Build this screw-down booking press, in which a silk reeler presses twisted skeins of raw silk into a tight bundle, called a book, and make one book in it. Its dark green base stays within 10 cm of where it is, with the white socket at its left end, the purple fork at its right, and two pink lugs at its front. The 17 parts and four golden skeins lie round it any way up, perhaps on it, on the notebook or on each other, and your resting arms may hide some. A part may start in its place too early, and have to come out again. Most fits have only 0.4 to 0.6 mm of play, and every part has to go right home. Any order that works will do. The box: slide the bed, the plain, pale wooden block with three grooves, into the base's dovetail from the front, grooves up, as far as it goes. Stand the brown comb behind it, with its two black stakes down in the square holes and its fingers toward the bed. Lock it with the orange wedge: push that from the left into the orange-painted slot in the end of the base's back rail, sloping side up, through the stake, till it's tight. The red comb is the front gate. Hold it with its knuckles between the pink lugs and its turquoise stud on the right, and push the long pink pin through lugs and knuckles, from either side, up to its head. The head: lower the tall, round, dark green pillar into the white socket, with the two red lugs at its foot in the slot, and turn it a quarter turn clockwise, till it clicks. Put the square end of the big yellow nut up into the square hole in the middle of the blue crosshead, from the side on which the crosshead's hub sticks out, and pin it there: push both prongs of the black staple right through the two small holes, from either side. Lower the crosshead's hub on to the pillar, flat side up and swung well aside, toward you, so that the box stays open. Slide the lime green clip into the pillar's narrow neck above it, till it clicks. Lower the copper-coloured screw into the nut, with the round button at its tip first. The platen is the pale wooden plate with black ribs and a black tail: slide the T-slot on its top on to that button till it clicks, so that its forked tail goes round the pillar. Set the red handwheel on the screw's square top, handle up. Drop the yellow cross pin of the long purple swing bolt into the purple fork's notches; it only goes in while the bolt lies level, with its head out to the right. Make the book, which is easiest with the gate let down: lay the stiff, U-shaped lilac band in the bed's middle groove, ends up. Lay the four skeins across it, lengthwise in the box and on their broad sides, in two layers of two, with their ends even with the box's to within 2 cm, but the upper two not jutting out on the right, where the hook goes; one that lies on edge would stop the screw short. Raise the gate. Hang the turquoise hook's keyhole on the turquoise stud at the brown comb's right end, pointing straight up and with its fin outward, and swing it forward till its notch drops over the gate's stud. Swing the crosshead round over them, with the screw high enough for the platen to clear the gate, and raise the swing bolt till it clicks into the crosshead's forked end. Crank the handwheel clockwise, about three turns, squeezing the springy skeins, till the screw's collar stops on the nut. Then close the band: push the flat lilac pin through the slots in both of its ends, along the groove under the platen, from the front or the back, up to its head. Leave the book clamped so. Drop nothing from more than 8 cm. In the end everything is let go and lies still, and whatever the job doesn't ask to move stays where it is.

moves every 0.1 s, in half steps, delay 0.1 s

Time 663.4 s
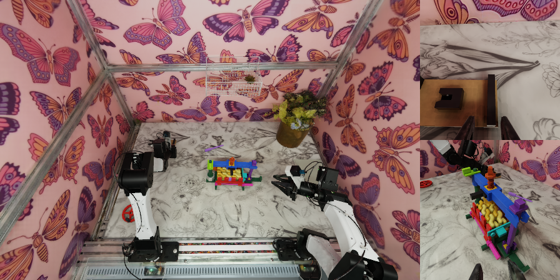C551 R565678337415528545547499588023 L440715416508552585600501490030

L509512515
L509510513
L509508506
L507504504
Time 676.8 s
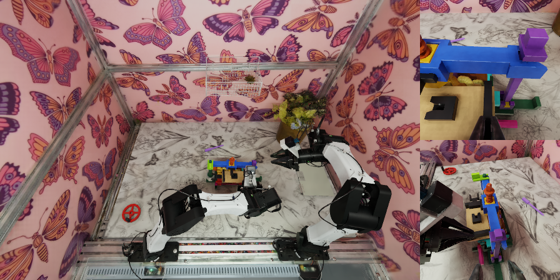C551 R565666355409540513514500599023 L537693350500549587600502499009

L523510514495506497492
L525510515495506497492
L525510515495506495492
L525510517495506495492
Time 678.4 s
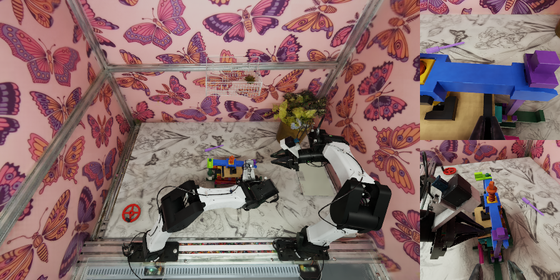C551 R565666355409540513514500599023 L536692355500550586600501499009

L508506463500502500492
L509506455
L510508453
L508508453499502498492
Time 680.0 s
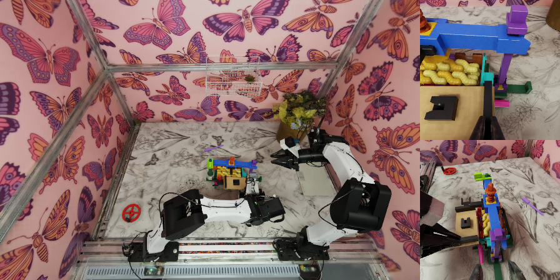C551 R565666355409540513514500599023 L539694341502551586600501497009

L504504493
L504504493
L504504493
L503504495
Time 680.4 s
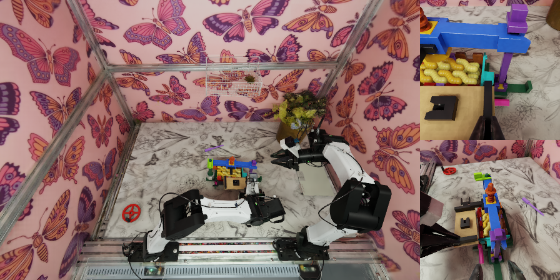C551 R565666355409540513514500599023 L539694341502551586600501497009

L505504497
L502504499
L502504499
L502504499
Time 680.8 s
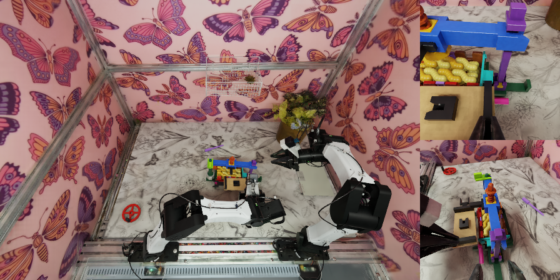C551 R565666355409540513514500599023 L539694340502551586600501497009

L502504500
L502504500
L501504502
L501504502
L500506500
L500506500
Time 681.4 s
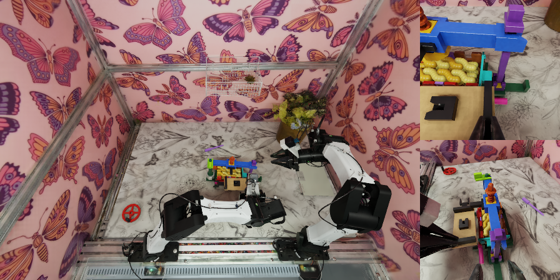C551 R565666355409540513514500599023 L539694340503551586600500497009

L500506500
hold
hold
hold
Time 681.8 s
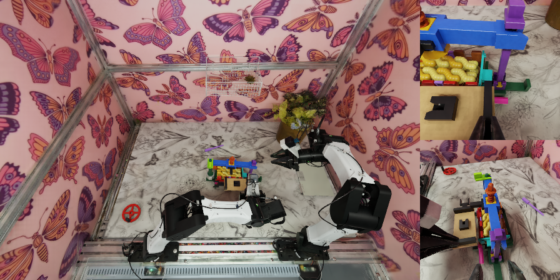C551 R565666355409540513514500599023 L539695340502551586600501497009

hold
L499500506498502500492
L497498512498504500492
L496498517496506499492
L496500517496508499492
L493500519494508499492
L497496518495508495492
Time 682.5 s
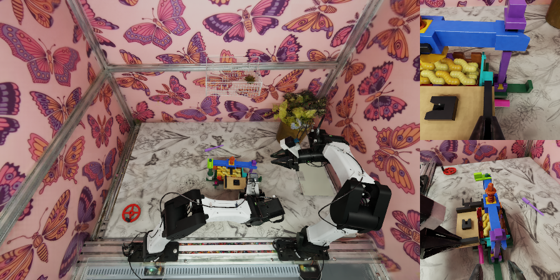C551 R565666355409540513514500599023 L539696342502550586600503495009

L502492515494508492492
L504488509494506492492
L503488513494504492492
L503488513496504493492
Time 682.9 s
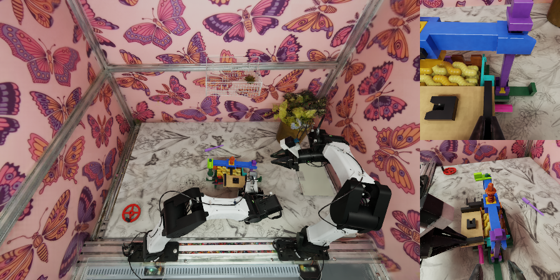C551 R565666355409540513514500599023 L538697344503551586600504494009

L504490516496506493492
L506490516496506493492
L506492516494506492492
L504492516493506494492
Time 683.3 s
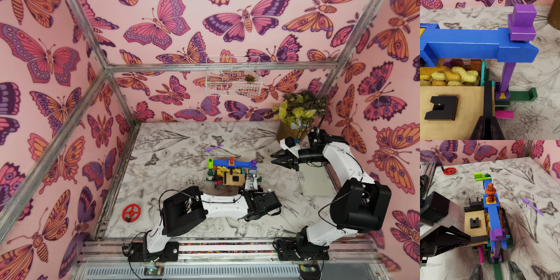C551 R565666355409540513514500599023 L539696347503550586600503494009

L504494517495504495492
L506492516495504495492
L508492517495506495492
L510492517496506493492
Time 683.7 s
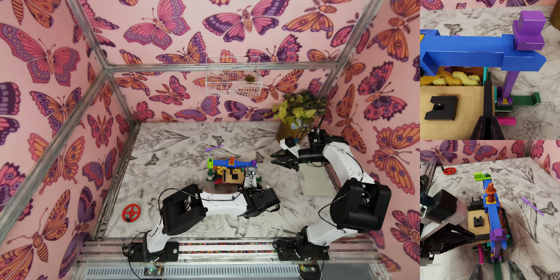C551 R565666355409540513514500599023 L538696349503551586600504495009

L512492519496506493492
L512492519496506493492
L514492518496506493492
L516492519496506493492
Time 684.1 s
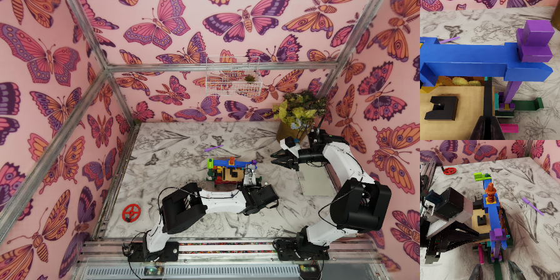C551 R565666355409540513514500599023 L538696352503551586600504494009

L515492520496506493492
L515494520496506493492
L515498520496506493492
L515500520495506495492
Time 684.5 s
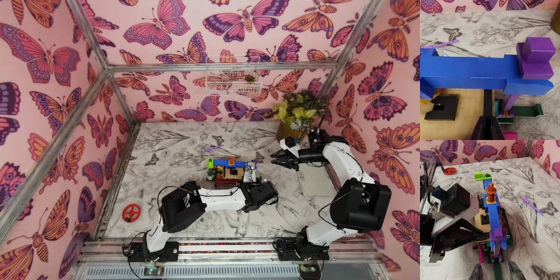C551 R565666355409540513514500599023 L538695355504551586600503494009

L512500524495504495492
L511500523495504497492
L511502515495504497492
L510502509495506497492
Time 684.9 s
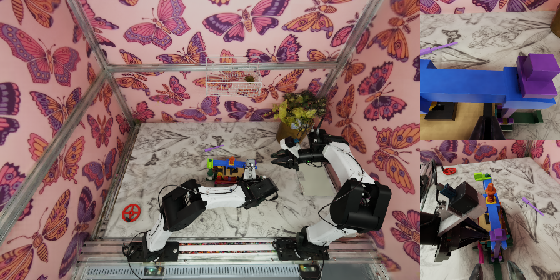C551 R565666355409540513514500599023 L539694358503551586600502495009

L512504503495506497492
L512506501495506497492
L510504502495506495492
L510504502495506495492
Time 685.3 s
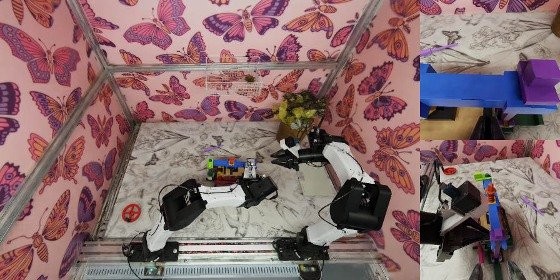C551 R565666355409540513514500599023 L539694358504551586600502494009

L510502502497504495492
L506502501
hold
hold
